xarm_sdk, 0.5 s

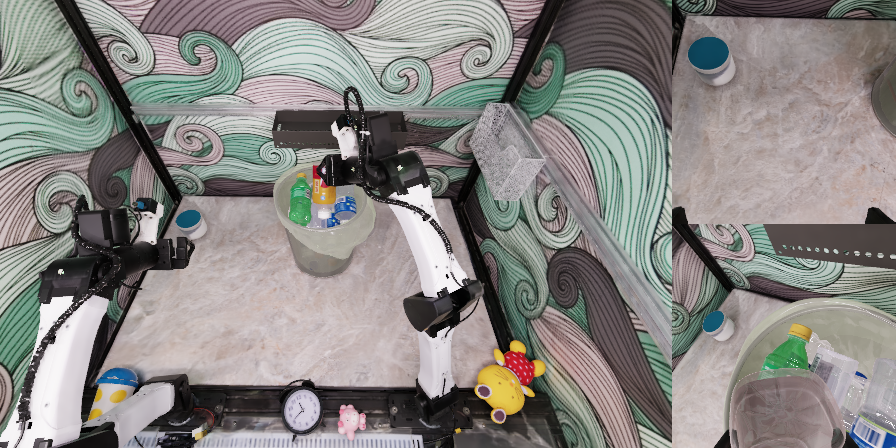R 436 -51 412, 62 58 -53, 49 -81 -32, 48. L 280 314 309, 73 -4 -69, -3 -100 3, 94. Camera -127 -71 879, 64 0 -76, 1 -100 0
right.set_servo_cartesian([435.7, -50.9, 411.8, -149.1, -51.7, 6.1])
right.set_gripper_position(435)
left.set_servo_cartesian([280.5, 313.8, 309.4, 177.4, -46.6, 0.4])
left.set_gripper_position(846)

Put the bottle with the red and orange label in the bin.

right.set_servo_cartesian([465.0, -62.3, 380.0, -148.3, -47.4, 1.9])
right.set_gripper_position(370)
left.set_servo_cartesian([280.5, 313.8, 309.6, 177.4, -46.7, 0.4])
left.set_gripper_position(847)
